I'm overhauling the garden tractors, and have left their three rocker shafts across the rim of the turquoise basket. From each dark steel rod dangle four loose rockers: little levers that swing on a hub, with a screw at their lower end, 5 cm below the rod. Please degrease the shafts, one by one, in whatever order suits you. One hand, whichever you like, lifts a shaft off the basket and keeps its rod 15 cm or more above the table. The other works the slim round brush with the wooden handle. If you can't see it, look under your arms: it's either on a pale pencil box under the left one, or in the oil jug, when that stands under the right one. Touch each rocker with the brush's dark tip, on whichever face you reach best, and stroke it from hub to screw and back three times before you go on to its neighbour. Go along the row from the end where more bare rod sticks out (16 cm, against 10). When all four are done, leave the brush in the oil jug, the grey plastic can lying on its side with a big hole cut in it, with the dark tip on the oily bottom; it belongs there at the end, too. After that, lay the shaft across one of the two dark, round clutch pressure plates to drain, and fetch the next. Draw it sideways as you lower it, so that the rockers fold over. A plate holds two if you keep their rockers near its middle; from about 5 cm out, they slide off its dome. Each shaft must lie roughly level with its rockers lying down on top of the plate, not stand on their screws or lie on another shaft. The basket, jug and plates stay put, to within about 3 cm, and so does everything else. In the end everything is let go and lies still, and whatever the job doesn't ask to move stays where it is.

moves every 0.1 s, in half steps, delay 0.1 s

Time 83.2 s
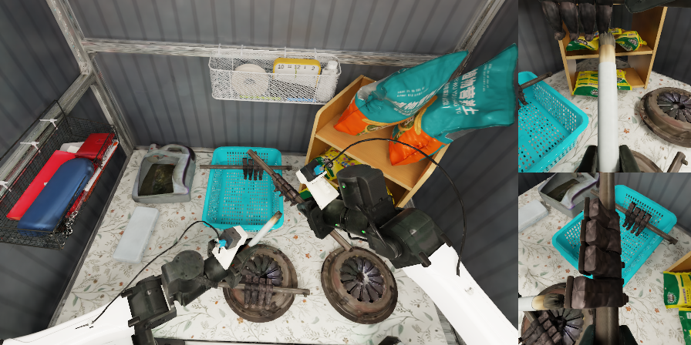C551 R533632325451566558577500564016 L510651312575515564565498424014

R500502498 L500488502
R500502496 L500492502
R500502498 L500492500
L498494500
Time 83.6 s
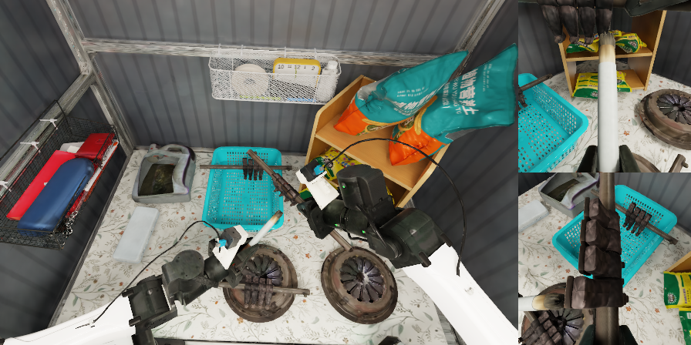C551 R533632325451566557576501565016 L510650313575514565566498425014

L498494500
L500496500
hold
hold
hold
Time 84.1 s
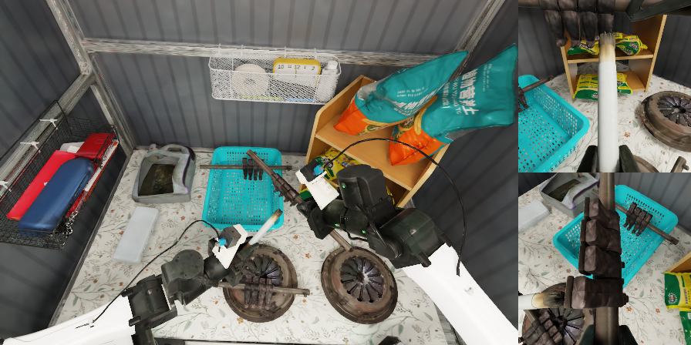C551 R532632324451566557576501565016 L510649313575514565566498425014

hold
L511490511
L524478522
L530482524
L523494518498500502490
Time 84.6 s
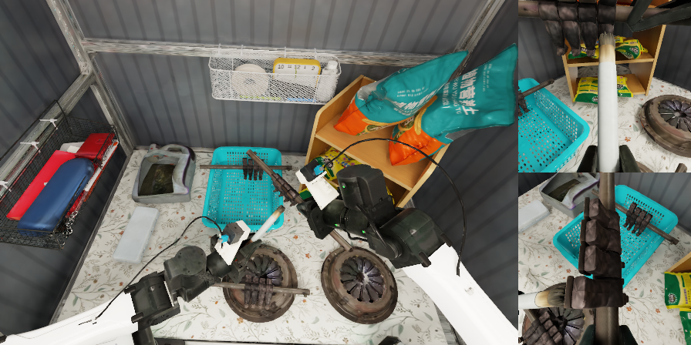C551 R532632324451566557576501565016 L513646315574513566567498425014

L517504513
L515504511498500502490
L515500511
L511500509498500502490
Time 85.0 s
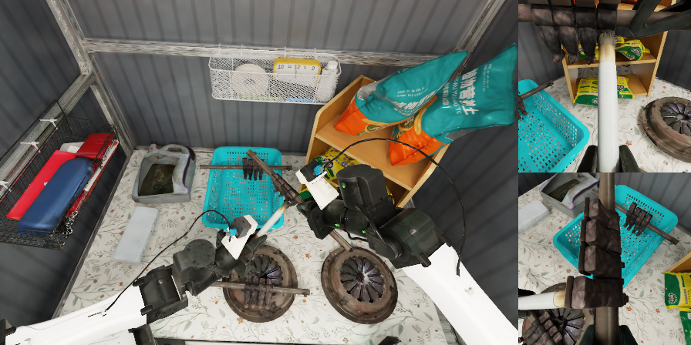C551 R532632324451566557576501565016 L515646317574515566567498425014

L508502505
L504504504
L502506502
L502508502
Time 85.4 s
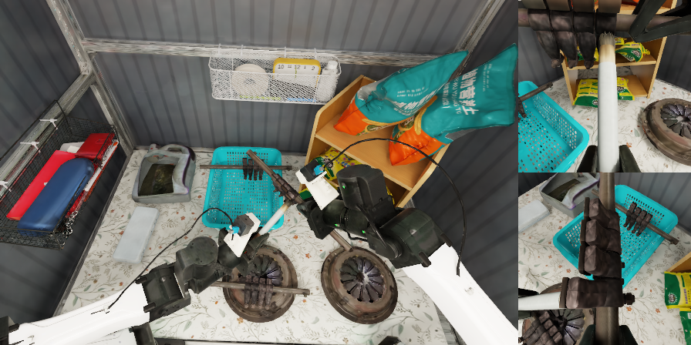C551 R532632324451566557576501565016 L516646318574515566567498425014

L502508502
L502508502
L502506502
L500504502
hold
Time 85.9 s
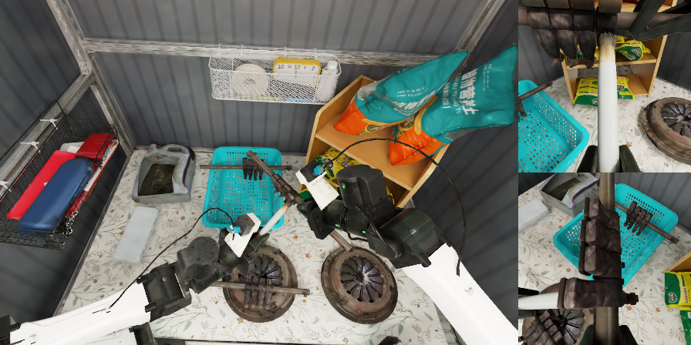C551 R533632324451566557576501565016 L516646318574516566567499426014

hold
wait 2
L500494496
L496488494502502496490
L502504498498500500490
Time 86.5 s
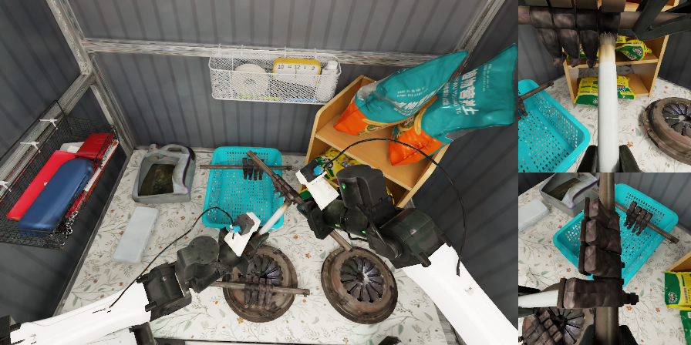C551 R533632324451566557576501565016 L516646318573516566567499426014

L508520501496500504490
L514536505495500508490
L519550509493500513490
L512534505495500508490
